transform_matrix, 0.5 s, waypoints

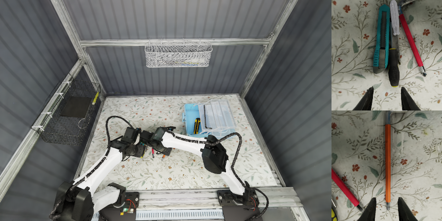R 250 65 68, 30 -15 -94, -46 -89 -1, 28. L 240 227 83, 38 -10 -92, -25 -97 0, 37. Camera -122 54 884, 63 0 -77, -2 -100 -2
right matrix: 0.838 -0.456 0.300 0.250 -0.431 -0.890 -0.148 0.065 0.334 -0.005 -0.943 0.068; gripper: 0.028
left matrix: 0.893 -0.247 0.377 0.240 -0.226 -0.969 -0.101 0.227 0.390 0.005 -0.921 0.083; gripper: 0.037

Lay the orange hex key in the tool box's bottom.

right matrix: 0.837 -0.463 0.290 0.248 -0.436 -0.886 -0.156 0.064 0.329 0.004 -0.944 0.041; gripper: 0.029
left matrix: 0.897 -0.242 0.370 0.240 -0.220 -0.970 -0.103 0.267 0.384 0.011 -0.923 0.082; gripper: 0.036
